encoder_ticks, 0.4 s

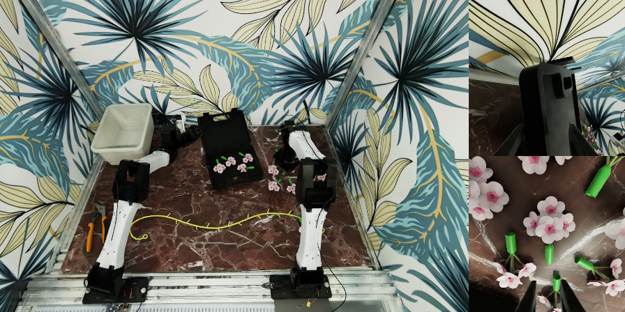R joints -1 128 107 -67 2 47, 444 -310 48, 3 -3 -100, -73 -68 0, 25. L joints -13 156 117 29 33 -52, 665 62 72, 69 -71 -16, -29 -46 84, 45. Camera -99 -74 880, 60 -2 -80, -2 -100 1
2042,3504,3270,1288,2067,2581,25,1901,3820,3382,2379,2418,1453,45

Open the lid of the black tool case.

2042,3504,3270,1288,2067,2581,24,1893,3834,3461,2234,2354,1395,47
